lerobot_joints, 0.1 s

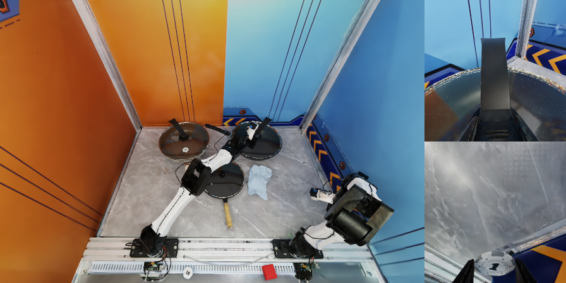R joints -48 87 51 -53 8 -102, 145 -499 55, -8 -9 -99, 80 -59 -1, 38. L joints -41 159 136 13 4 1, 559 -193 134, 69 -69 -19, -71 -71 -1, 37. Camera -145 43 885, 66 2 -75, 1 -100 -1
{"right_j1.pos": -47.9, "right_j2.pos": 87.2, "right_j3.pos": 50.9, "right_j4.pos": -53.1, "right_j5.pos": 7.5, "right_j6.pos": -102.1, "right_grip.pos": 43, "left_j1.pos": -40.7, "left_j2.pos": 159.0, "left_j3.pos": 135.7, "left_j4.pos": 13.0, "left_j5.pos": 4.4, "left_j6.pos": 0.8, "left_grip.pos": 41}

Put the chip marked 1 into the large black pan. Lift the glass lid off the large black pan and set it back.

{"right_j1.pos": -40.0, "right_j2.pos": 85.7, "right_j3.pos": 67.7, "right_j4.pos": -72.1, "right_j5.pos": 2.7, "right_j6.pos": -84.4, "right_grip.pos": 36, "left_j1.pos": -40.6, "left_j2.pos": 157.3, "left_j3.pos": 142.7, "left_j4.pos": 4.9, "left_j5.pos": 4.4, "left_j6.pos": 0.5, "left_grip.pos": 0}
